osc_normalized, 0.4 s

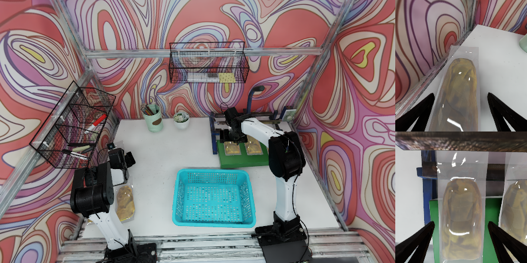R 456 -204 88, 36 -4 -93, -12 -99 0, 92. L 441 399 48, 76 33 -57, 39 -92 0, 92. Camera -142 52 880, 65 -8 -75, -13 -99 -1

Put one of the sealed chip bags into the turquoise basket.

[0.010, 0.002, -0.075, 0.001, -0.003, 0.000, -1.00, 0.000, 0.000, 0.000, 0.000, 0.000, 0.000, -1.00]
